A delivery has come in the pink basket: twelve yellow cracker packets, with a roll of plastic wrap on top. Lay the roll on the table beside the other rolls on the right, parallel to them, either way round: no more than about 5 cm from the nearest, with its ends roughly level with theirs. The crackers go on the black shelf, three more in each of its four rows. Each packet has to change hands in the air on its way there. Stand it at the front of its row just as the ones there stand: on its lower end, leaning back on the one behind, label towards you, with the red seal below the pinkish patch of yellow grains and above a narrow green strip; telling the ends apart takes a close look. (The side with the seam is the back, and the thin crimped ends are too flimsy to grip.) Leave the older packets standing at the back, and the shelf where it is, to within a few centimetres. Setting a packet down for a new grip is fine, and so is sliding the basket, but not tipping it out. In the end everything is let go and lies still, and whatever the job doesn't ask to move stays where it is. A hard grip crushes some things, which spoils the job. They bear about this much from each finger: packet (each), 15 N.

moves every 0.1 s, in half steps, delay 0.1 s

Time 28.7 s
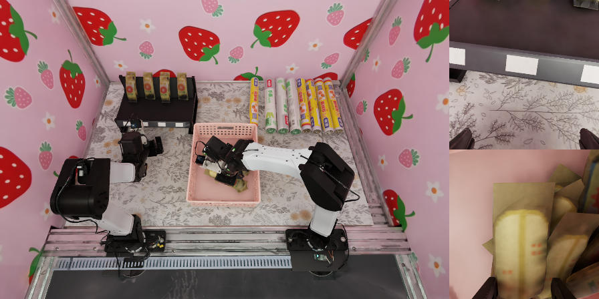C559 R502712350486596526530479593048 L420711391490553584599499512094

R505518505497502496495
R507520505497502496495
R504516503497502496495
R504510503498502498495
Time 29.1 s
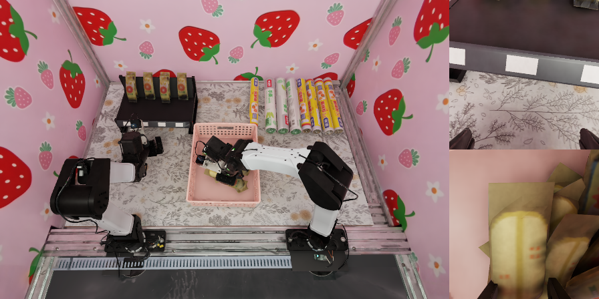C559 R503713351487596526531479593042 L420711391490553584599499512094

R504508501500502498495
R504506499500500498495
R504506497500500498495
R504506497500500498495
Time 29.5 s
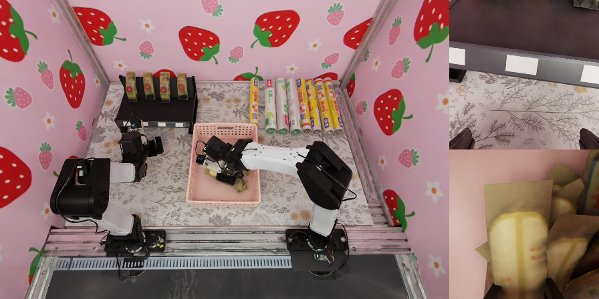C559 R503713351487596526531479593035 L420711391490553584599499512094

R504504497
R504504497
R504504497
R502504498
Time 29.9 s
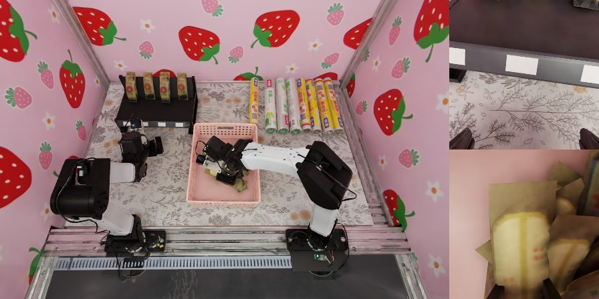C559 R503714351487596526531479593031 L420711391490553584599499512094

R502502498
R502502498
R500500500
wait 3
R499482492
R500466486
R500454482
R497444480
R494446489503502506500
R492448497505502509500
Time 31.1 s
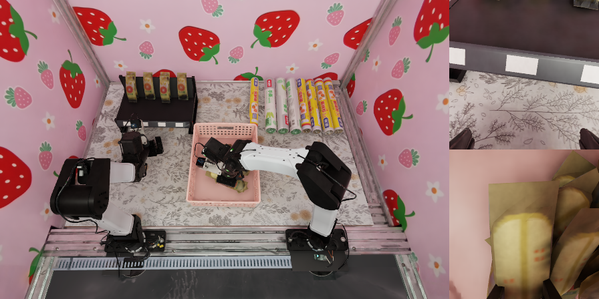C559 R504713348491597523529481594031 L420711391490553584599499512094

R489450506508502513500
R485450508510502513500
R483450510510502515500
R483452510510502515500
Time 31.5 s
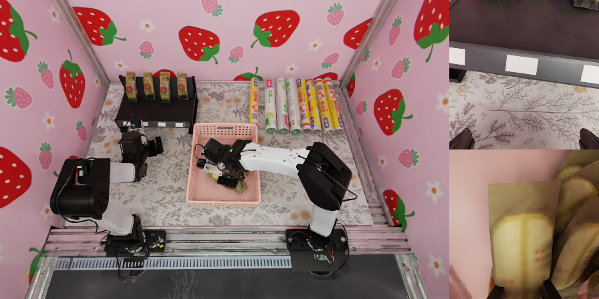C559 R505712347493597522529481594031 L420711391490553584599499512094

R483456510508502513500
R485470508507502509500
R491488505
hold
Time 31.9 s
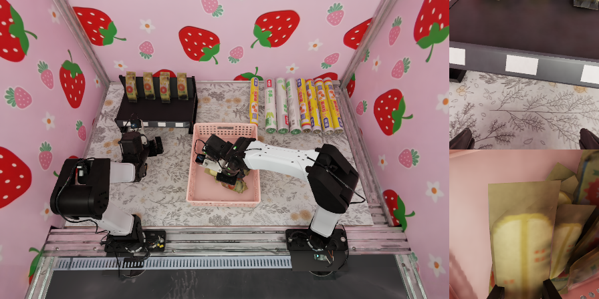C559 R503707348487596525531480593031 L420711391490553584599499512094

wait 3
R500484502 L506492497501504496500
R498464502 L512482496503510494500
R495436505497498504500 L517472494505514489495
R493416507495498507500 L519464491506516487495
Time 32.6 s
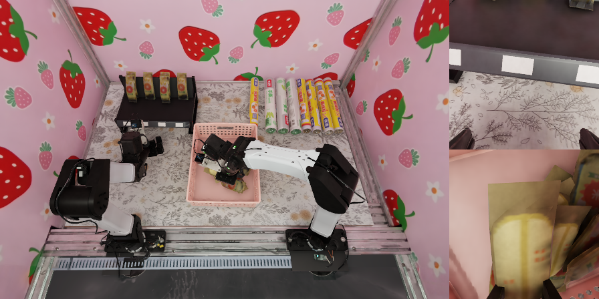C559 R502703349487596526531479593031 L421709391494552585600496509092

R484420514488492518500 L522462487506520483495
R476434519479488527500 L526466484504522481495
R469454524472484534500 L534462481503528479495
R459462522469478540500 L541454478505532475495
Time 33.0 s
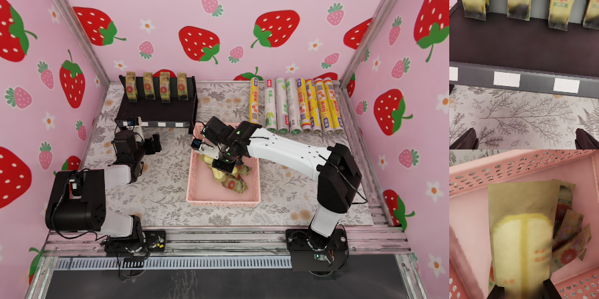C559 R499691353476594524533484593031 L423703390504548588599490501085

R446470519467474543500 L547444478506538471495
R438478520466472545500 L553434477508542467495
R432482521466472547500 L558428478509544464495
R432478521466472549500 L560420480511546464495
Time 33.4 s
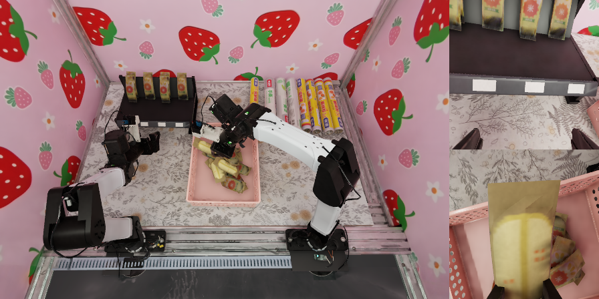C559 R493684360456589512529502596031 L428695387523543587596477486078

R430470523468472551500 L560414480511548464495
R429464524469472555500 L560412478513548462495
R431462525469472555500 L559410474513548462495
R434464523469472555500 L559410472513548462495
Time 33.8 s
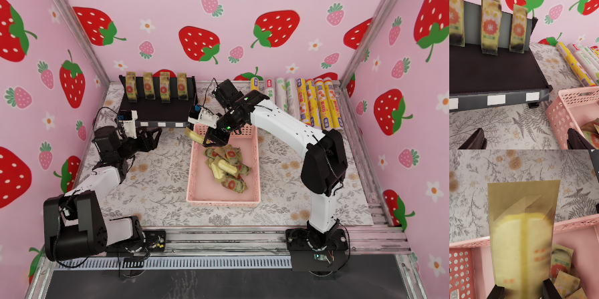C559 R485680366437577496519520596031 L435685385546532583586463466071

R435462525469472555500 L557404472515548464495
R438462522469474555500 L555398474518546465500
R455472512476478544500 L540416481517534476500
R463476509477480539500 L534424481515532478500
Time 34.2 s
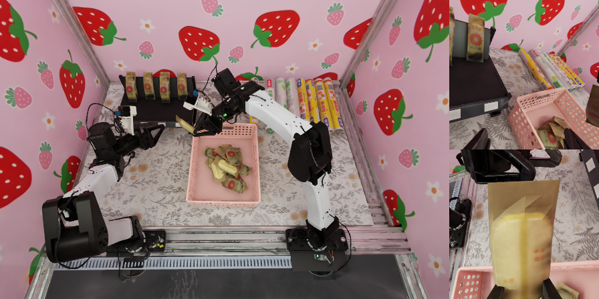C559 R475674373420557481503535594031 L444673381568517571568450447066

R465476511477482537500 L530432484513528480500
R464476519478484535500 L528434486513528480500
R476488513481486527500 L519446491510520485500
R481492511481488523500 L517452492510518487500
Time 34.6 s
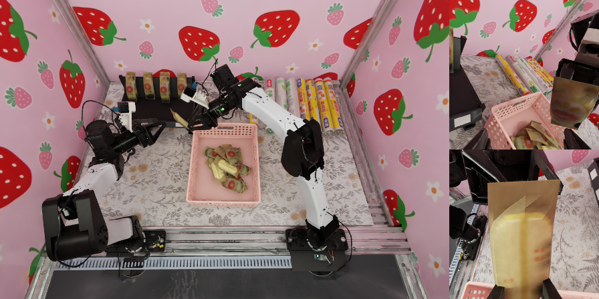C559 R470670375415546474494540592031 L447668380576508564558446439066

R483494508483488522500 L515454492509516489500
R483494510483490522500 L515456494509516491500
R485498512485490520500 L513460494509514493500
R487500512486490516500 L511464494509512493500
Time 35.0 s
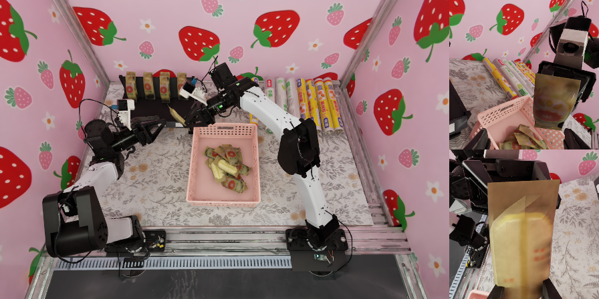C559 R468668376412538470488543589031 L448664379580502560551444434066

R488500514486490516500 L511466494509512493500
R489502511486490516500 L513468494507512493500
R493506509486492514500 L513470494507512495500
R495508509487492512500 L511476494506508497500
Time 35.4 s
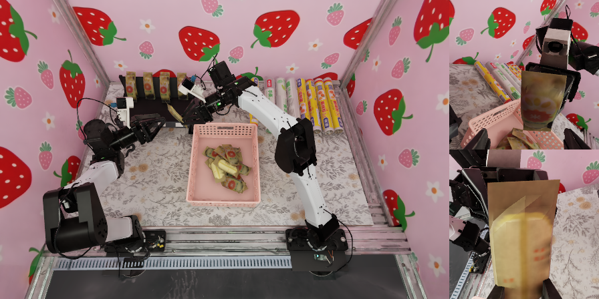C559 R466666378411532467484545588031 L450661378582498556546444431066

R497510506491494509500 L508480497506506497500
R499514506491494507500 L506482499
R501516506493494507500 L504486499
R501518504491494505500 L504488501
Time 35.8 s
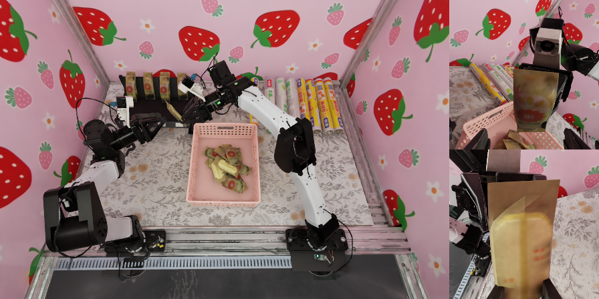C559 R465665378411530466482545587031 L450659378583496555544444429066

R501520504493494505500 L504490501
R501518504492496503500 L504492501
R501512504494498503500 L502492500
L500494500
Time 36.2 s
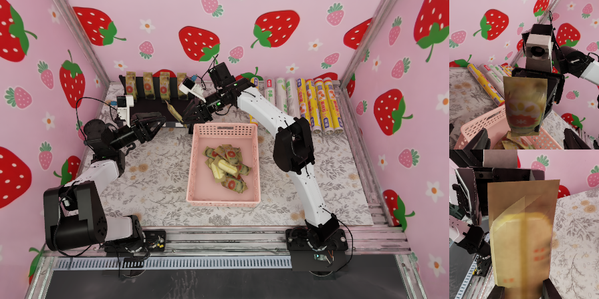C559 R465667379411527464480548585031 L451658378584496554543445429066

hold
R502502498
R502504498
R502504498
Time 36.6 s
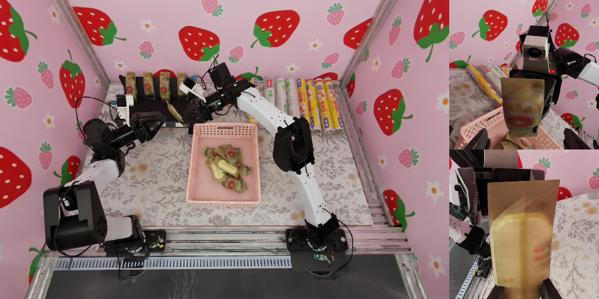C559 R465667379411525463479548585031 L451658378584495554543445428066

hold
hold
R500494500
R500492500
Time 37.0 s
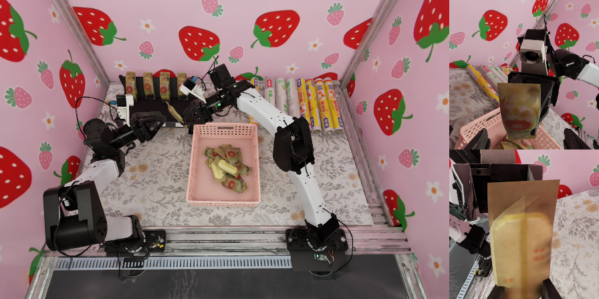C559 R465668379411526463479549584031 L451658378584495554543445428066

R500492500
R500492500
R500494500
R500494500
R500494500
R500494500
R500494500
R500494500
R500494500 L514506512500496498500
R500494500 L525510521501494496500
R500494500 L525510521501494496500
R500494500 L519506524504492497500
R500494500 L515500524504490499500
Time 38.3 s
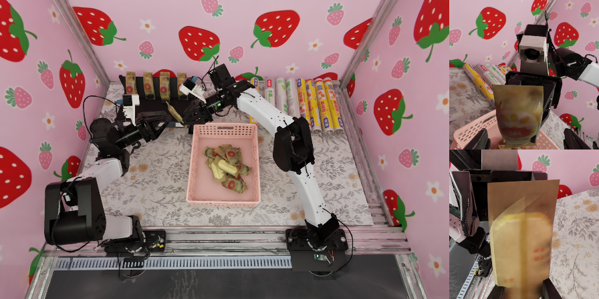C559 R465668379411526463479549584031 L455659379585495553542444428066

R500494500 L517498522504492499500
R502494500 L515498522504492499500
R500494498 L506500517504494499500
R500494498 L506500517504494501495
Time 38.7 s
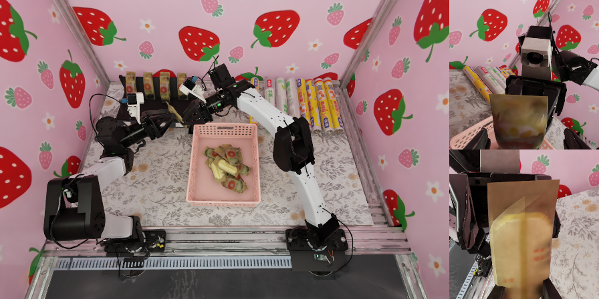C559 R465668379411526463479549585031 L458659381584494554542444429066

L508498517506496501495
L514494516506496501495
L514498516506496501495
L508498513506496501495
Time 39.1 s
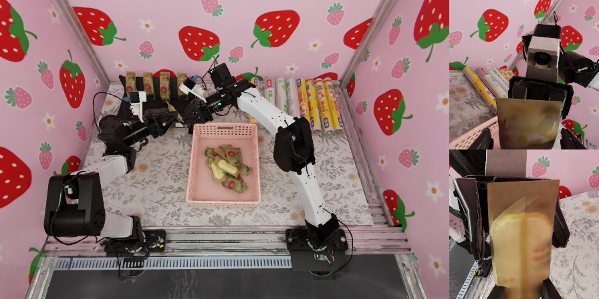C559 R465667379411526463479549585031 L460659383583494555542443429059

L503498510506496501495
L499498508506496503495
L501496506506496503495
L501496506506496503495
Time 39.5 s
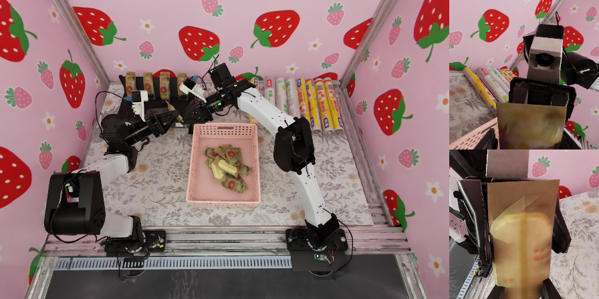C559 R465667379411526463479549585031 L460659384583494555543443430051

L501498504504498501495
L501500504504498501495
L500500502502498502495
L500500502502498502495
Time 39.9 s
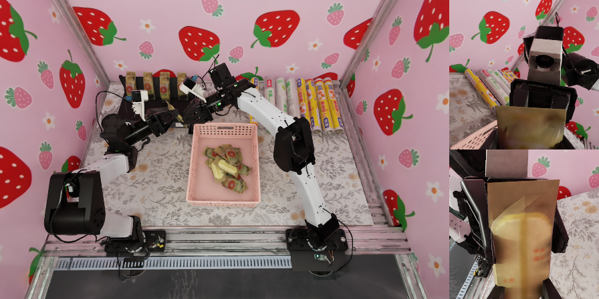C559 R465667379411526463479548585031 L460659384583494556544445429045

L500500500502500500495
L500500500500500500495
L500500500500500500495
L500500500500500500495
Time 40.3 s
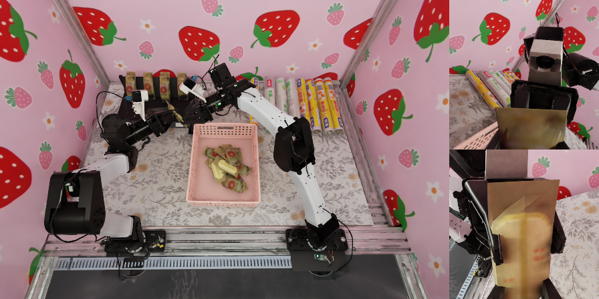C559 R465667379411526464479548585031 L460659385582494556545446429037

L500500500500500500495
L500500500500500500495
hold
hold
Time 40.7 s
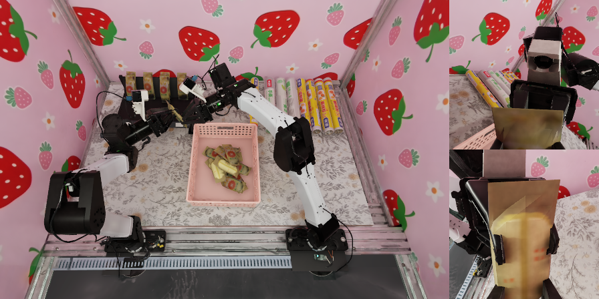C559 R465667379410526464480548585031 L460659385582494556544446429032

hold
R502500500500498500529
R502500500500498500529
R502500498500498500516
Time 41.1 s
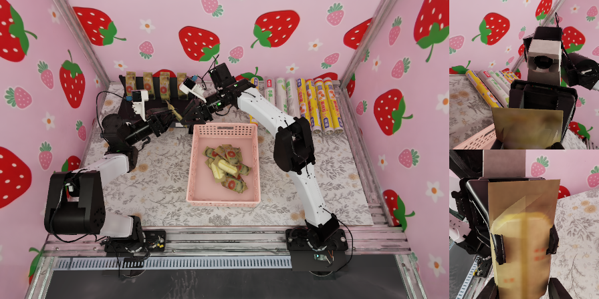C559 R465667379411526464480548585052 L460659385582494556544446429032

R500504498
R500506498
R500506500
R517502510 L483504496
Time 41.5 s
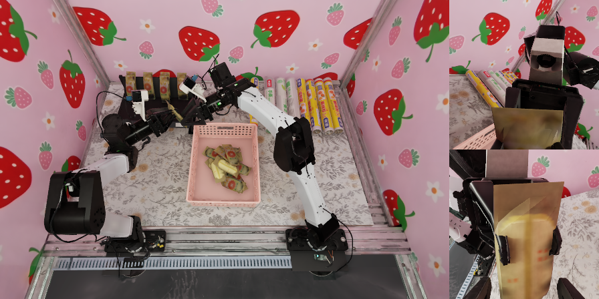C559 R465667378411527464480548585060 L460659385582494556544446429032

R535500518 L469508494498498502500
R557508521499510496500 L456514502495492509500
R575526518497520490500 L453522510492490515500
R572540498496534482500 L459524524489486524500
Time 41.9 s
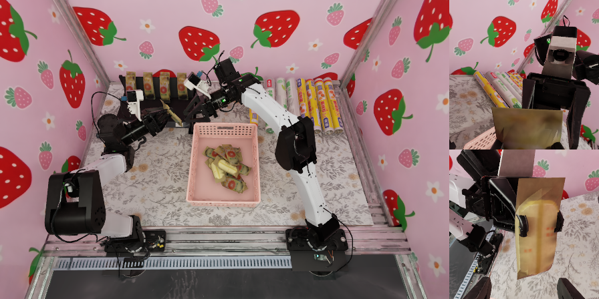C559 R471667380410526465481548585060 L455660386580496560549446432032

R557518486508542483500 L462520535488484528500
R542500484518550483495 L462524545484478532500
R533498492524554485495 L458534550480474533500
R530512498522558483495 L455544552478472533500
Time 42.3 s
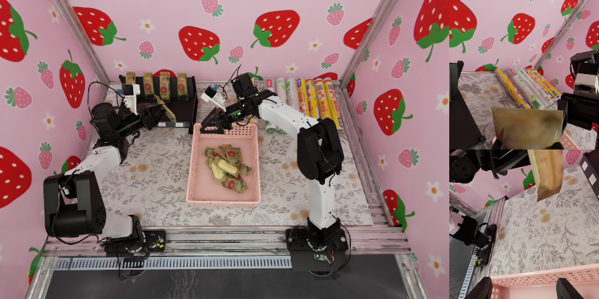C559 R483674374409536479501553585057 L449661393574508567561451438032

R533524502518560481500 L453552555476470533500
R535530505513562480500 L451560557474470534500
R539526507513564480500 L449558557474468536500
R543524504513564480500 L451554555476470535500
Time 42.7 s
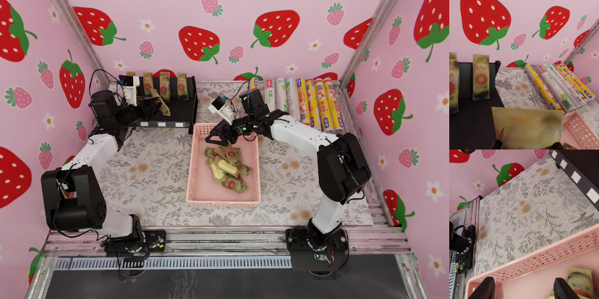C559 R489679368412547502527547584054 L443664403561524576577459451032

R547524504513564480500 L451548555476470535500
R549526504513566480500 L455548552476470535500
R551528505513568480500 L455548552476470535500
R555530503514568482500 L452546551478470535500
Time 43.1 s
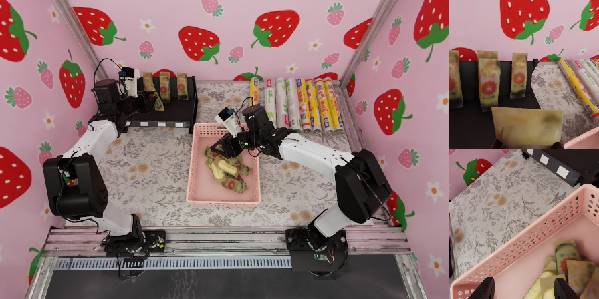C559 R495685362423558527555538575054 L434669414541541581591472469032

R559528504514568482500 L451546553478470535500
R563526506514570482500 L450544551478470535500
R563524506514570482500 L452542551478468535500
R565526503514570482500 L452544549480470531500
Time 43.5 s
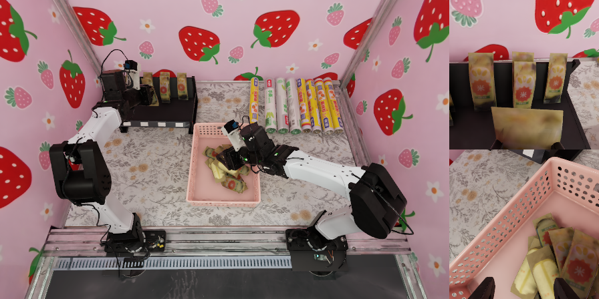C559 R501691357439564546575527561054 L427673424521553582598487484032

R567528503512566484500 L453546545482474529500
R562522508510556487500 L462542531483480520500
R556524511511550490500 L469540522486486514500
R548522512511542492500 L480536517489492510500
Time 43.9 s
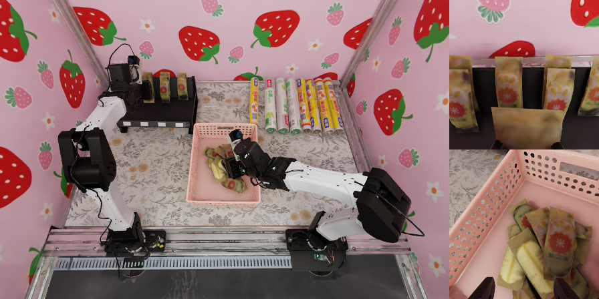C559 R506695355456567559588519544054 L422678431505560580600498495032

R541526507509536495500 L484532516493494507500
R538522509510532497500 L488530514495496505500
R530514510510526499500 L491522509
R524514513510522499500 L493516509
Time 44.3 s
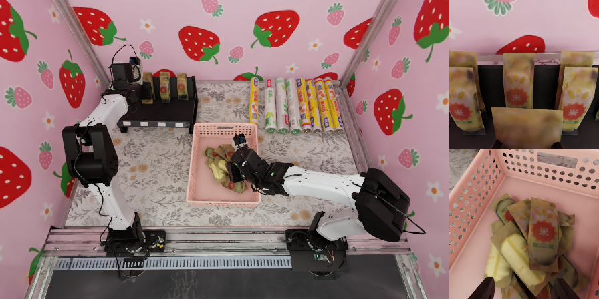C559 R509699354463568563592516537054 L420682433502562579600501497032

R520514513510518501500 L493512511
R518518512508518501500 L494512513
R515522510508516499500 L494512513
R513518510508516501500 L494510513
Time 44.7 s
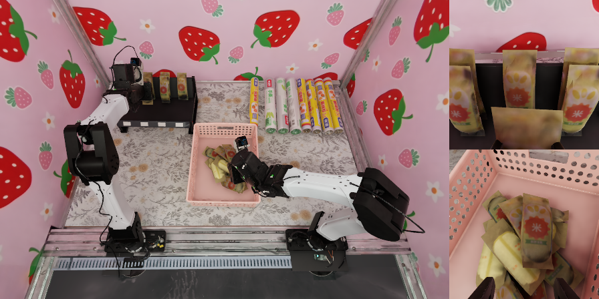C559 R510701353466568565593515534054 L420684434502563578600501497032

R514512512508514501500 L493506511
R514506512508514501500 L493502509
R514502512508512501500 L493500507
R514502512508512501500 L495500507
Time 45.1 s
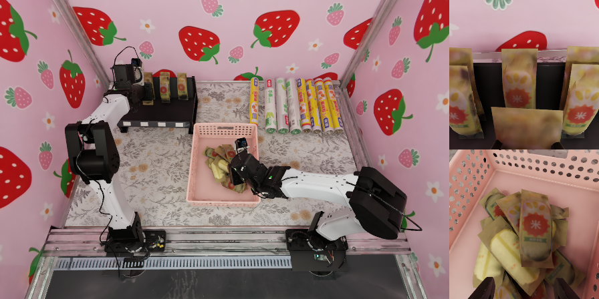C559 R510702353467568565593514533054 L420685434502563578600501497032

R514502512508512501500 L495500507
R514502512508512501500 L495500507
R511502511506512501500 L495502507
R507500507504508501500 L497502504
R503498504
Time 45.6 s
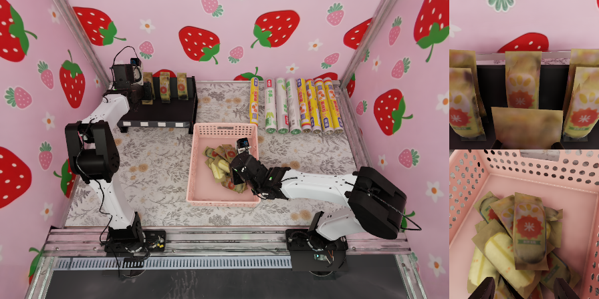C559 R511703355469566568595514529054 L419685435501562578600502497032

R502500502
hold
hold
hold
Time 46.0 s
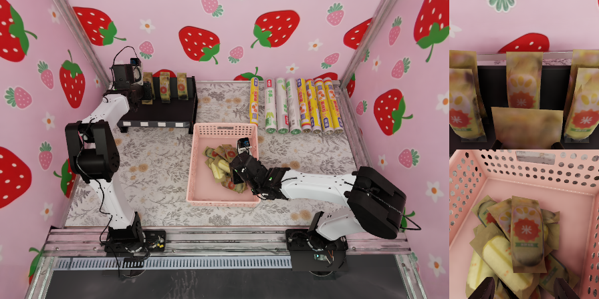C559 R512703355470565569595514528054 L418685436501562578600502498032

hold
R499504504502498498500 L500502502
R499506508501498496500 L501504506
R498510514503498494500 L501506508
R498510516503498494500 L499508510
R497506521505496493500 L499508510
R497500523505498493500 L499506508500498500500
